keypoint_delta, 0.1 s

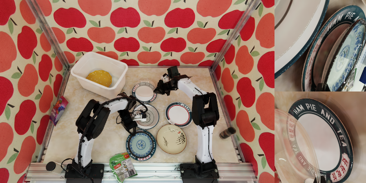R 130 875 561, -62 76 17, 74 65 -19, 4. L -13 909 281, 35 75 -57, 40 -67 -63, 4. Camera 946, 1 84 54, 100 -1 0

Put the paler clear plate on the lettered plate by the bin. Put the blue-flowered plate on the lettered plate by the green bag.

R496519496503503498496497500 L502503499500503504504497498
